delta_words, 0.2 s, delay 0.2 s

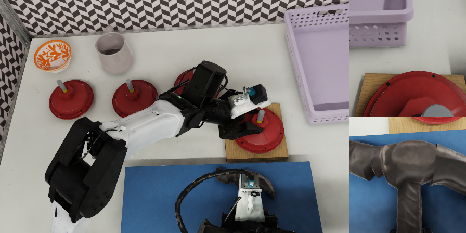R 75 758 173, 3 76 65, 100 0 -4, 19. L 120 770 386, 83 56 4, 5 -1 -100, 50. Camera 847, -8 88 47, 100 10 0

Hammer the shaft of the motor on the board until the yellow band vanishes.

R right 5 up 48 away 11 tipaway 3 ccw 1 tipright 3 close 19 L left 18 up 5 near 3 tipnear 3 ccw 1 tipright 1 open 1
